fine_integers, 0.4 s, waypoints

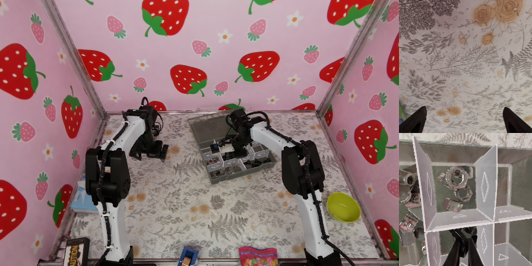R 452 -64 53, 12 35 -93, 95 24 21, 12. L 402 256 102, 0 0 -100, -12 -99 0, 96. Camera -124 46 900, 64 1 -77, 0 -100 -2
45155,-6440,5264,-17922,-23796,-5355,1198,40235,25619,10204,-31322,1895,46,9560

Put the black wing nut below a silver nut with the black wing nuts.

45084,-6292,5285,-17765,-23873,-5563,2440,40201,25607,10214,-31348,1778,55,9560
